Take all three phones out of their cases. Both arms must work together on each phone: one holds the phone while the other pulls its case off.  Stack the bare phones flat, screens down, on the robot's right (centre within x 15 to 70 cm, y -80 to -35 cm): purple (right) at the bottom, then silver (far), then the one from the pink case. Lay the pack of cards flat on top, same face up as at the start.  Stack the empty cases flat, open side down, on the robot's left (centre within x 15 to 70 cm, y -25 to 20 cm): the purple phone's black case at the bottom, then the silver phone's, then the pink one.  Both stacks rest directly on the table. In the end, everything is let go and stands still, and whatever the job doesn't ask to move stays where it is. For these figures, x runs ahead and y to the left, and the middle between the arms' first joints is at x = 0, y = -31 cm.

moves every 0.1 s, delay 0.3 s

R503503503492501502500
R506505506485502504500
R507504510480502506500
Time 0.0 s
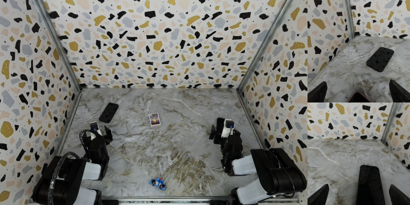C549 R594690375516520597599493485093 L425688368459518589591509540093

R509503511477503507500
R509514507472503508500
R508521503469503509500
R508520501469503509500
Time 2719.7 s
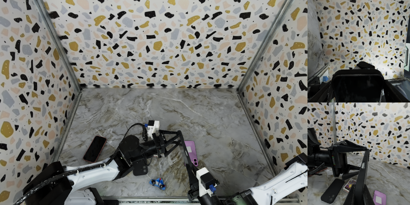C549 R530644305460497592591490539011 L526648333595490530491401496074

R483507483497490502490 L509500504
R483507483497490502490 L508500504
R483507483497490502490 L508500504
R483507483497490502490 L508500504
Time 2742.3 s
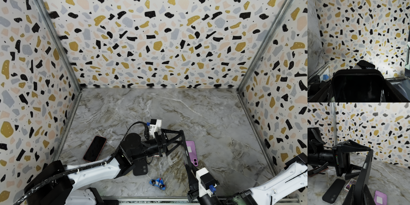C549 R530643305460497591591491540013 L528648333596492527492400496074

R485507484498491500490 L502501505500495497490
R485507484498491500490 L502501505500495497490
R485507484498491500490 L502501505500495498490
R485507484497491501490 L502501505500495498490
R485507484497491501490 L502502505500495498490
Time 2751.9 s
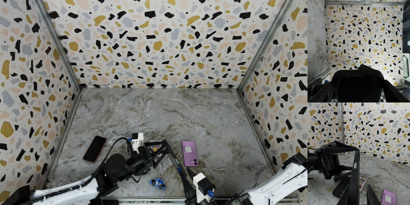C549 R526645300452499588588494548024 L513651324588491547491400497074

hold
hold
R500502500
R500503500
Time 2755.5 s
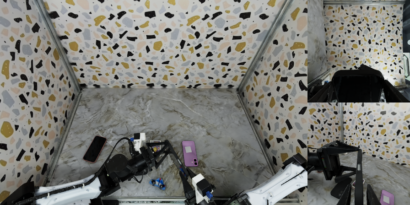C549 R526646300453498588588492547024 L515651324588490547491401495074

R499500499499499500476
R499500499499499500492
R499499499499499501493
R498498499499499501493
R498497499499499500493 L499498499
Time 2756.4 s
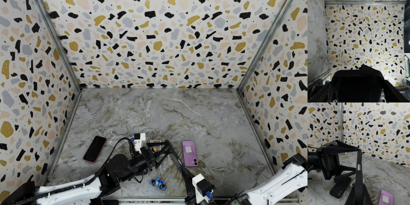C549 R526646300453498588588491547008 L515652324588491547492400496074

R498500499
R498500499
R498500499
R498500499
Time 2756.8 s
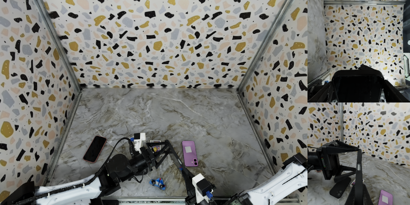C549 R526646300453499588588490547009 L515651324588490547491400495074

R498501499
R498501499
R498501499
R498500499
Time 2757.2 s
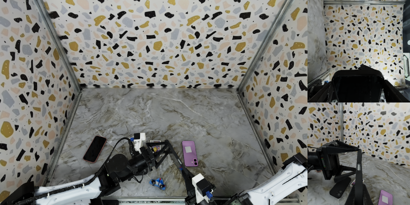C549 R526645300453499588588490547009 L515651324588490547491400495074

hold
hold
hold
L504500503500501500490
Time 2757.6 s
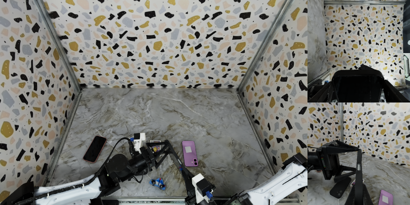C549 R526645300453499588588490547009 L515651324588490547492400496074

L508498505500503501490
L512497508500504500490
R498500499 L515496510500505500490
R498501498 L513497508500504500490
R496501497498497501493 L513498507499503500490
R495501495498496501493 L513497506499503500490
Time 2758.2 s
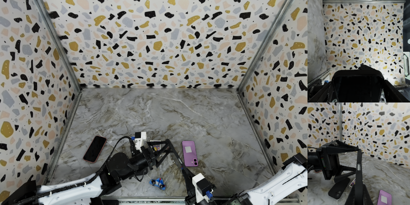C549 R527645301455498589589490545009 L516650325589490545491401495074

R494501494498495502493 L514497508499503500490
R493501493497495502493 L515497508499503501490
R492502492497495502493 L515497508499503501490
R492502491497494503493 L516498508499503501490
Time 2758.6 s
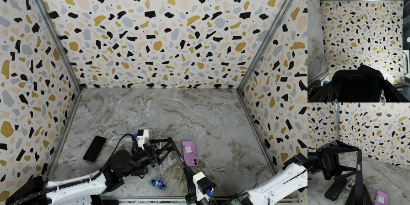C549 R528645302457497590590489542008 L518650327589488543490401494074

R491503490497494503493 L514498508
R490502489497493503493 L512499506
R489503489496493504493 L510499505
R489503488496493504493 L510500505
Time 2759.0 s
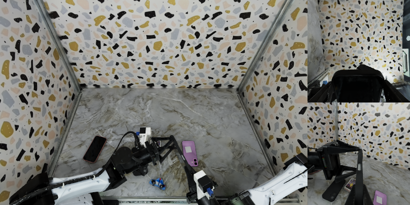C549 R529644304458497591590488541008 L520649328590488541489401493074

R489503488496493504493 L509500505
R489503488496493504493 L509500505
R489503488496493504493 L509500505
R489503488496493504493 L509500505
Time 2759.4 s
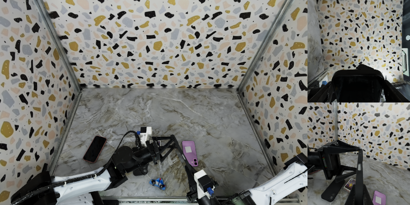C549 R529644304458497591590487541009 L520649329590487541489401493074

R489503488496493504493 L509500505
R489503488496493504493 L509500505
R489503488496493504493 L509500505
R489503488496493504493 L509500505
R489503488496493504493 L509500505
R489503488496493504493 L509500505
R489503488496493504493 L511500507498501501490
R489503488496493504493 L514499508498502501490
R489503488496493504493 L515499509
R488503487496493505493 L516498509499503501490
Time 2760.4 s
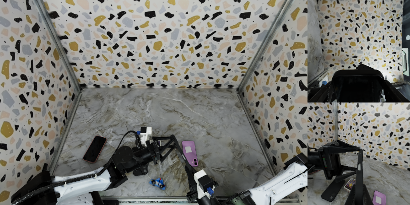C549 R529644304458497591590487541009 L520649329591487540489401493074

R487503486496492505493 L517498508499503501490
R487503486496492505492 L517498508499503501490
R487503485496492505492 L515499507498502501490
R486503484495491505492 L514499505498502502490
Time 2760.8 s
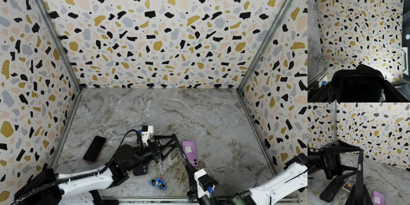C549 R530644305460497591591486540009 L522649330591486539488401493074

R485504483495491506492 L513500505498501502490
R485504483495491506492 L513500505498501502490
R485504483495491506492 L512500505498501502490
R486504484495491506492 L512500505498501502490
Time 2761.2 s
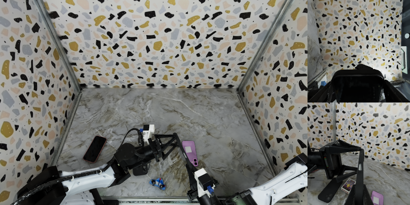C549 R530644305460497592591485539009 L523649331591485538487401492074

R485504483495491506492 L512500505498501502490
R486504484495491506492 L512500505498501502490
R486504483495491506492 L512500505498501502490
R485504484495491506492 L512500505498501502490
R485504484495491506492 L512500505498501502490
R486504483495491506492 L512500505498501502490
R486504483495491506492 L512500505498501502490
R486504484495491506492 L515500506498502502490
R486504484495491506492 L517500507498503502490
R485504483495491506492 L520499508498503502490
R485504482495491506492 L519500507498503502490
R484505482495490506492 L517500506498503502490
R484505481495490506492 L515500505498502502490
R484505481495490506492 L515500505498502502490
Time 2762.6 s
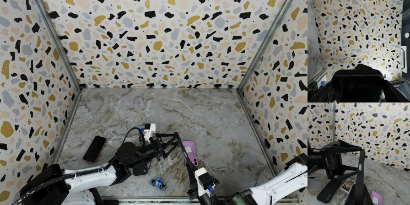C549 R530644306461497592591485538009 L524648332592485537487401492074

R484505481495490506492 L514500505498501502490
R484505481495490506492 L514500505498501502490
R484505481495490506492 L514500505498501502490
R484505481495490506492 L514500505498501502490
